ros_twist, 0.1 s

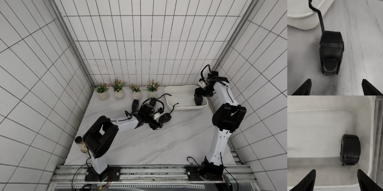R 510 -404 129, 33 2 -94, 2 -100 -2, 71. L 317 -51 67, 24 -71 -66, -92 -38 7, 79. Camera -53 61 796, 65 0 -76, 0 -100 0

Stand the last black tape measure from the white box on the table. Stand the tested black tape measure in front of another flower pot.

right_twist: {linear: {x: 0.032, y: -0.056, z: -0.021}, angular: {x: -0.05, y: -0.08, z: -0.06}}
right_gripper: {position: 0.067}
left_twist: {linear: {x: -0.012, y: 0.008, z: -0.017}, angular: {x: 0.03, y: 0.05, z: 0.02}}
left_gripper: {position: 0.080}
